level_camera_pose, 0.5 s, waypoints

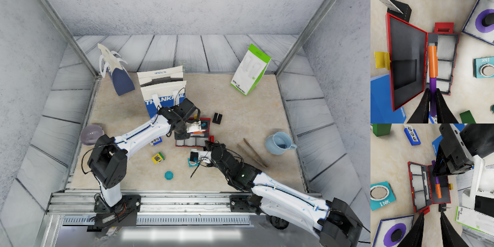R 95 731 235, -38 59 72, 15 -73 67, 29. L 4 762 312, 27 95 14, 6 13 -99, 10. Camera 850, 0 90 43, 100 0 0
R524683309462559572515427567029 L501690328527595514506513401010

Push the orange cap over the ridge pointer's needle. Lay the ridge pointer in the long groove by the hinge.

R525683308464560571517429568030 L504703332526594523499524403000
